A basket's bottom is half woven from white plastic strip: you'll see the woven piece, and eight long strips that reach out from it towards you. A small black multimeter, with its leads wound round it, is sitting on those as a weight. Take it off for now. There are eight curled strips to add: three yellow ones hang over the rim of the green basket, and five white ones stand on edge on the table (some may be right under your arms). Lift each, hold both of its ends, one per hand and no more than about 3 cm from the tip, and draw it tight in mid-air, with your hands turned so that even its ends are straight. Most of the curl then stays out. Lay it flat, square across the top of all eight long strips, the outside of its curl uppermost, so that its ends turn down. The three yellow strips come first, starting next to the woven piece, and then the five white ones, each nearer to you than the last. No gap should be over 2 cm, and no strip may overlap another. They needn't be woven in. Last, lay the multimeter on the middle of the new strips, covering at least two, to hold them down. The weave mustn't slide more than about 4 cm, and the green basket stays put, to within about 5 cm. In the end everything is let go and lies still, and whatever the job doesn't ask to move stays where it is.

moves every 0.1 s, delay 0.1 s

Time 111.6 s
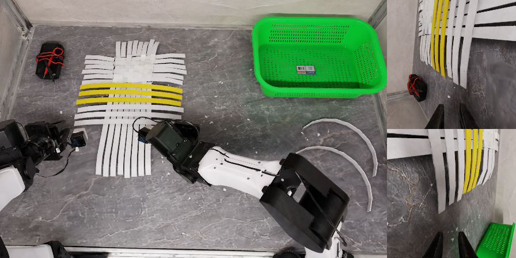C566 R496702339495567574518428566017 L415702342527559576518574435017

R503482498503503502500 L492494501498497502500
R502481499503502503500 L491493502499497502500
R501480499504502503500 L491492503500497503500
R501480499504502503500 L491492504501496503500
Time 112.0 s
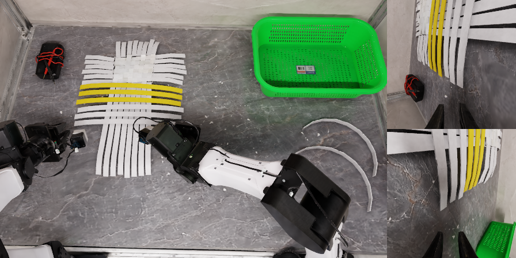C566 R497702339496567574518428567017 L415703341528561574518573434017

R501482499504502502500 L492493503501497503500
R502489500502502501500 L493496502500497502500
R503498500 L494499501499497502500
R502502500 L496500500
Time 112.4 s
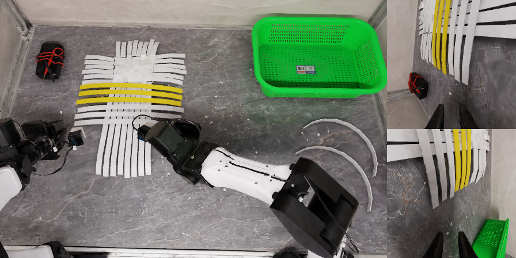C566 R497697339496565576521426564017 L414701342525560576518574435017

L498501500
hold
hold
hold
